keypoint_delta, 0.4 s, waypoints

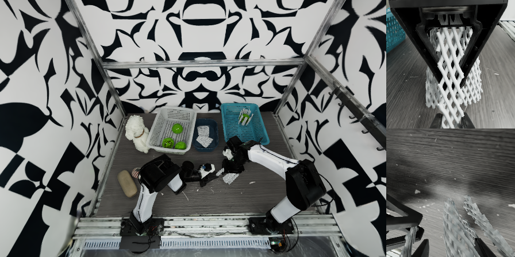R 178 836 371, -30 95 -6, 94 31 14, 47. L 121 854 362, 97 20 14, 14 0 -99, 16. Camera 907, 0 78 63, 100 0 0

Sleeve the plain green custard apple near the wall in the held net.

R512458504496498500504501501 L499500500499501508500502497
